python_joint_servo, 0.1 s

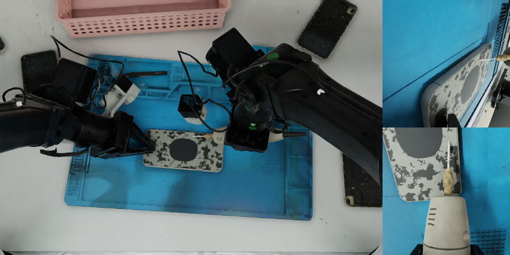R joints 36 103 71 -57 -5 -41, 250 -96 68, -2 8 -100, 98 -21 -4, 35. L joints -21 107 42 -8 52 -23, 243 71 21, -10 -80 -59, -6 -58 81, 0. Camera -5 -6 859, 32 0 -95, 0 -100 0
right.servo_j([0.627, 1.801, 1.243, -0.991, -0.080, -0.712])
right.gripper.move(0.035)
left.servo_j([-0.362, 1.859, 0.742, -0.142, 0.912, -0.407])
left.gripper.move(0.000)

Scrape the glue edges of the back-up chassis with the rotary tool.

right.servo_j([0.581, 1.755, 1.170, -1.001, -0.072, -0.714])
right.gripper.move(0.000)
left.servo_j([-0.361, 1.866, 0.741, -0.136, 0.872, -0.414])
